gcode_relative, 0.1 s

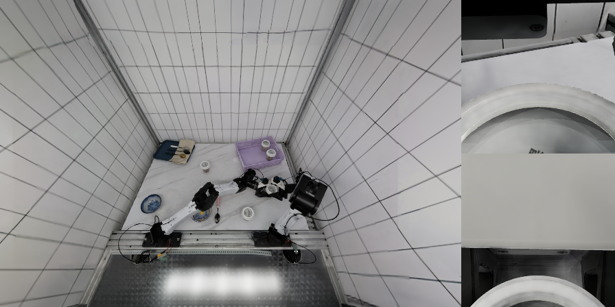R 269 -344 66, 25 75 -61, 94 -34 -2, 79. L 267 -338 33, -34 -92 -19, -94 35 1, 58. Camera -127 -78 901, 64 0 -77, 0 -100 0

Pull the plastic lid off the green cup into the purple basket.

T1 G91 G1 X0.0 Y0.0 Z0.0 A0.0 B0.2 C0.1 S69.1
T2 G91 G1 X0.0 Y0.0 Z0.0 A0.0 B0.0 C0.0 S48.1
